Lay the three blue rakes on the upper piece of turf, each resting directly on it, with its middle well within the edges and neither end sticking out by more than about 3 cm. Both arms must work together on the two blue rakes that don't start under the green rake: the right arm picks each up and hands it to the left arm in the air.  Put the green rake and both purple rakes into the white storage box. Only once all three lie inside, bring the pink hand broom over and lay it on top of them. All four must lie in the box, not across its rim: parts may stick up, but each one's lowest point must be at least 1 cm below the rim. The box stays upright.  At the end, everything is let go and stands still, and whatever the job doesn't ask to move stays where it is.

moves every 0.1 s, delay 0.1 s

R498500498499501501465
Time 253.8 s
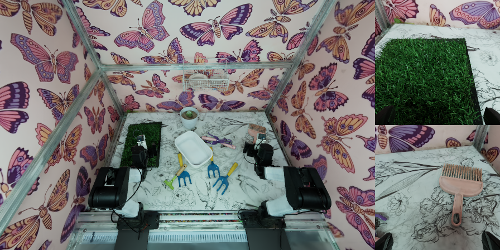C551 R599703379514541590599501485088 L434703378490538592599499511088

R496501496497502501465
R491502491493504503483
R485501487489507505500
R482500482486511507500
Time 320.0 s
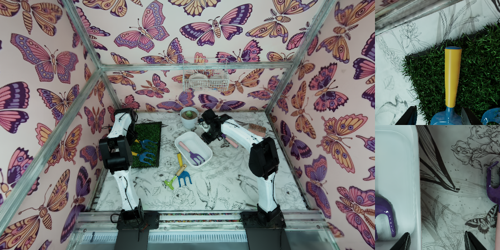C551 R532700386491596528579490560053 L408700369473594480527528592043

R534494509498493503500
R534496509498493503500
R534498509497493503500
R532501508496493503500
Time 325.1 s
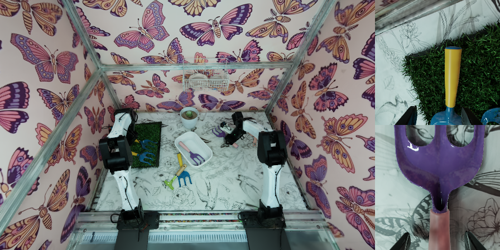C551 R569724397485597516575501566053 L408700369473594480527528592043

hold
hold
hold
hold
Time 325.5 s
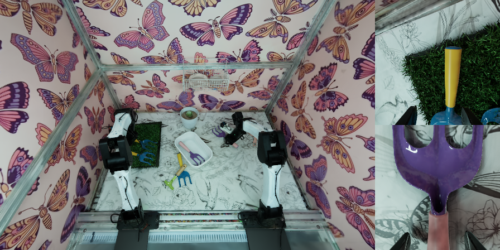C551 R569724397484597517575500566053 L408700369473594480527528592043

hold
R500500500500500500460
R500500500500500500460
R500500500500501500466
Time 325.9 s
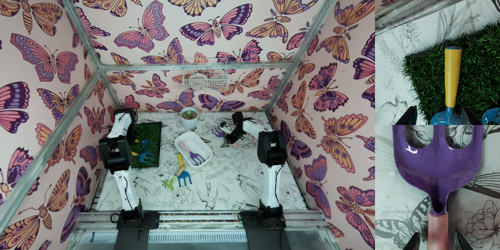C551 R569724397484597517575500566027 L408700369473594480527528592043

R500500500500500500479
R500500500500501500479
R500500500500501500479
R500493499
R500487499
R496470497
R492452496
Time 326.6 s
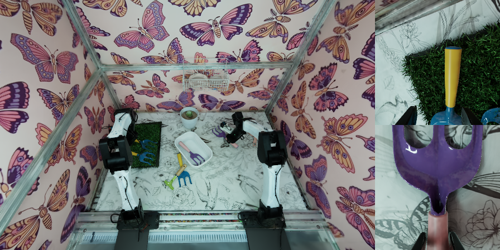C551 R569724397484597517575500566021 L408700369473594480527528592043

R474442489
R459435483503500500490
R449441478504500500490
R451451478504500500490
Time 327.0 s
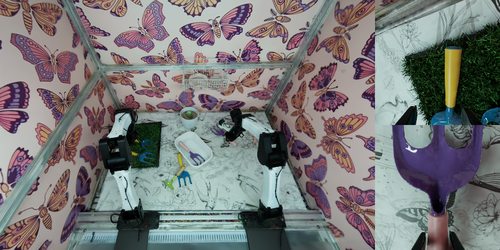C551 R562714394484598515574502567021 L409700369473594480527528592043

R460461480503503500490
R478471488503504499490
R478471489503504499490
R473469488504504499490
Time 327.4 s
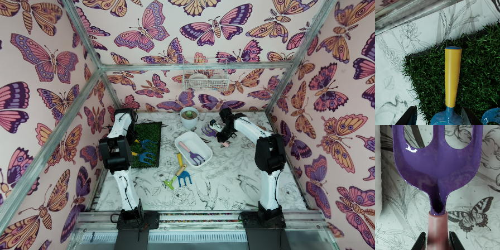C551 R549708387483598514573503568021 L409700369473594480527528592043

R464464485505503500490
R470465490506502500490
R470465490507503501490
R471466490507504501490
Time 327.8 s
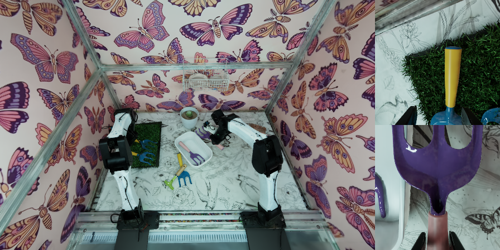C551 R538705382483598513572504569021 L409700369473594480527528592043

R466467487506504501490
R471468489506503501490
R469472489506503501490
R469477488506503501490
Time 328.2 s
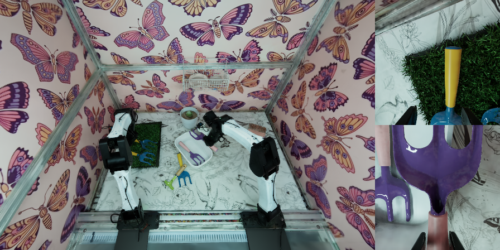C551 R528702377483598513573503569021 L409700369473594480527528592043

R473478491506503501490
R474486492506503501490
R479494496505503501490
R487501500505503501490
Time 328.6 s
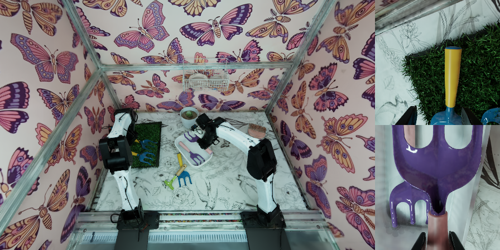C551 R520701372483598514572503569021 L409700369473594480527528592043

R492507503505503501490
R496511503504503500490
R496510504505502500490
R495508506505502500490
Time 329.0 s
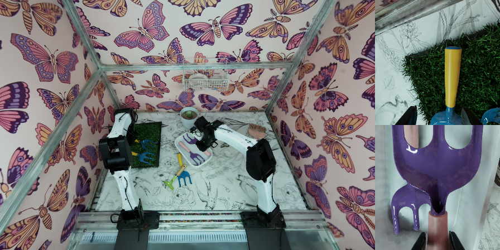C551 R519705371483597514574503568021 L409700369473594480527528592043

R495510506505501500490
R495510505505501500490
R495513505504501500490
R495514504504501499490
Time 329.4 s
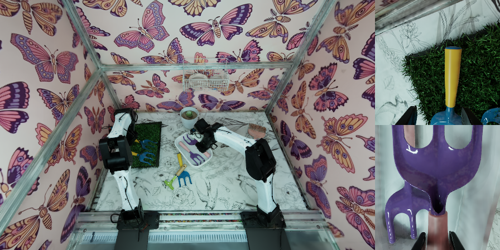C551 R519709371482597515574503567021 L409700369473594480527528592043

R495514505504501500490
R495510504504501499490
R495509504503501499490
R495508504503501499490
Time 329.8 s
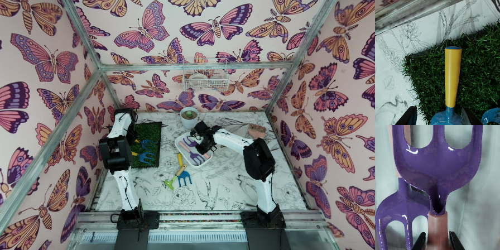C551 R519714371482597516574503567021 L409700369473594480527528592043

R496508503503501499490
R497509502503501499490
R497509503503501499490
R496509503503501499490
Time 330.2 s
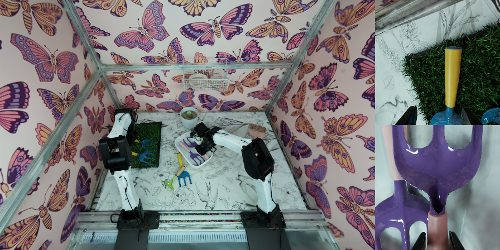C551 R518717372482597516574503567021 L409700369473594480527528592043

R496508503503501499490
R497505503
R497502502
R497500502
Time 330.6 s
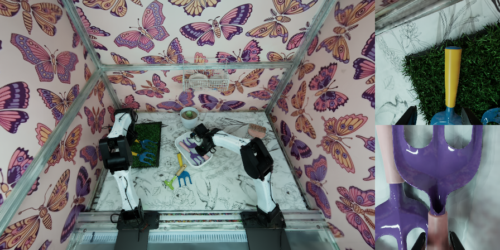C551 R518719372482597516574503567021 L409700369473594480527528592043

R497500502
R497499502
R497499502
R498500501
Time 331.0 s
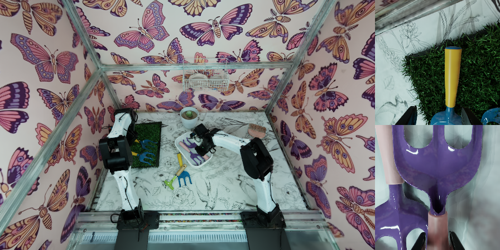C551 R518719372482597517574502567021 L409700369473594480527528592043

R498500502
hold
hold
hold
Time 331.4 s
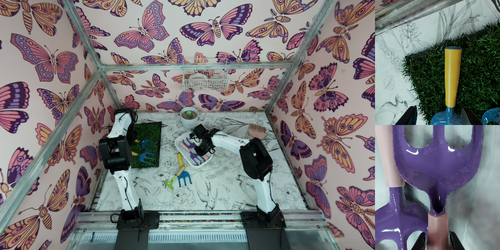C551 R518719372483597519574500567021 L409700369473594480527528592043

R499498500
R499498500
R499498500
R499498500
R499498500
R499498500
R499498501
R500498501
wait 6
R500498501500500500521
R500498501500500500521
R500498501500500500518
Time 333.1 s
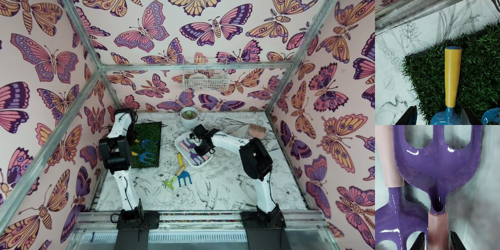C551 R517719372483597519575500567031 L409700369473594480527528592043

hold
R501501499
R501501499
R501495499
R501488499
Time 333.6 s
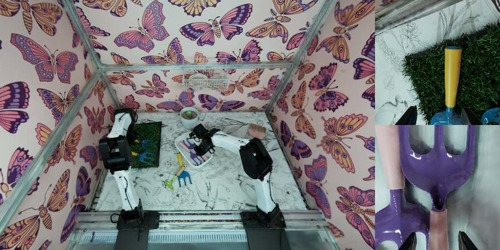C551 R517719373483597519575500567040 L409700369473594480527528592043

R501470499
R502454498500499500500
R502447496500491500513
R503445494500483499513
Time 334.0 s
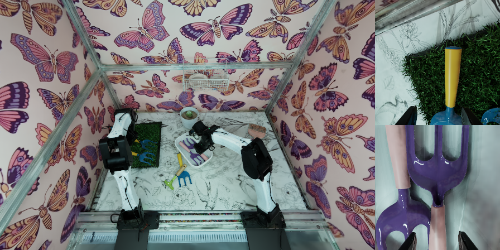C551 R516711374483597519574500567044 L409700369473594480527528592043

R499457486500477498507
R494471478498473497500
R490484471497471496500
R484489468497469497500
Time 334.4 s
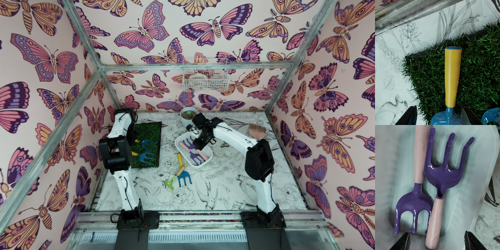C551 R515699373481597518561497579053 L409700369473594480527528592043

R479492468498469498500
R478496469498469498500
R479498472498469498500
R479501472498469498500
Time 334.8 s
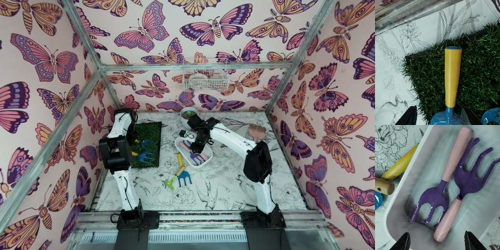C551 R509695365479597513535496593053 L409700369473594480527528592043

R479506472497469497500
R479511471496470496500
R479512471496470496500
R480512471496470496500
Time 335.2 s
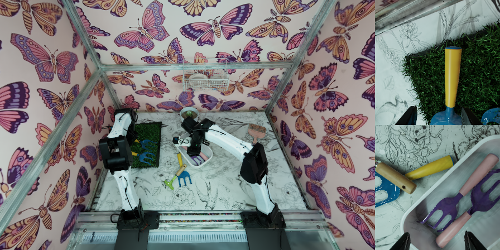C551 R502694359478597508508494600053 L409700369473594480527528592043

R481511471496470496500
R482512471496469496500
R482514470496469496500
R483516470496469495500
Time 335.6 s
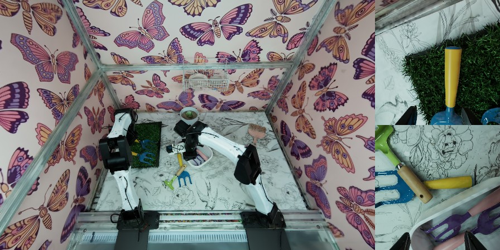C551 R495695353479598502480493598053 L409700369473594480527528592043

R484519470496470495500
R485521471496470495500
R492519478496478496500
R494520481496479496500
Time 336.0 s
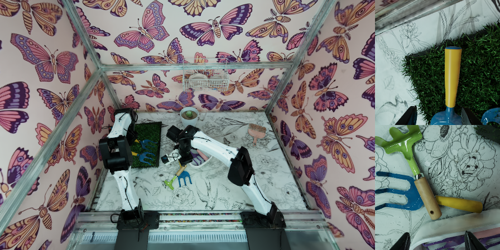C551 R488698346482598498453494588053 L409700369473594480527528592043

R496520484496481497500
R495521484496481497500
R497518485495485497500
R497518487495487497500
